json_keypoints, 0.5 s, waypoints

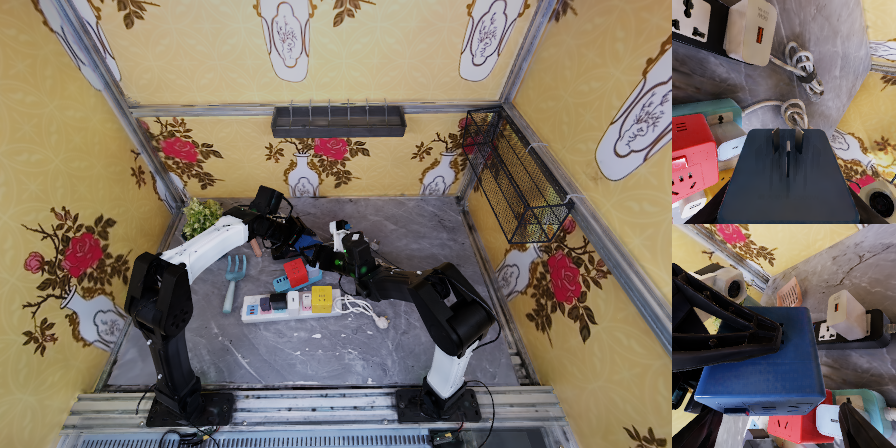R 375 6 150, 55 76 -34, 33 -58 -74, 82. L 407 31 166, 25 -61 -75, 44 -62 65, 59. Camera -134 -62 882, 65 0 -76, -1 -100 -1
{"right": {"points": [309.1, -84.7, 191.4, 358.5, 36.0, 188.1, 392.4, -23.2, 112.1]}, "left": {"points": [377.4, 104.1, 255.6, 424.4, 6.0, 191.3, 389.9, 55.1, 139.8]}}

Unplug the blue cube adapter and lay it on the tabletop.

{"right": {"points": [326.4, -67.6, 197.6, 376.8, 52.7, 198.9, 412.0, -4.8, 121.7]}, "left": {"points": [377.2, 103.7, 255.6, 415.2, 18.5, 177.7, 398.7, 42.0, 153.2]}}
